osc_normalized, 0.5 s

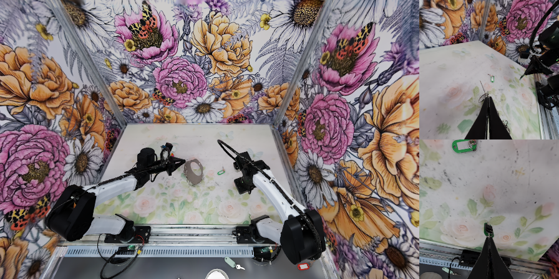R 188 -248 102, 13 1 -99, 33 -94 3, 2. L 299 59 173, 42 -86 -29, -80 -50 32, 2. Camera -149 -83 875, 65 1 -76, 0 -100 0

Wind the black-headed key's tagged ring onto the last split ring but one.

[0.148, 0.052, -0.103, 0.005, -0.007, -0.001, 1.00, 0.109, 0.119, -0.158, 0.170, 0.057, -0.069, 1.00]
